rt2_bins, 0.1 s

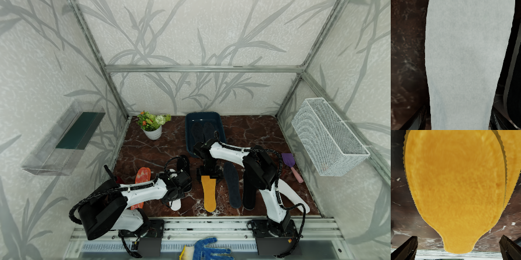R 214 -16 37, -33 2 -94, 1 -100 -2, 91. L 152 175 14, 20 7 -98, 31 -95 0, 66. Camera -119 57 878, 64 0 -77, 0 -100 0

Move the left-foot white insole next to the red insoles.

0 127 127 134 128 126 128 5 128 128 127 128 128 128 75
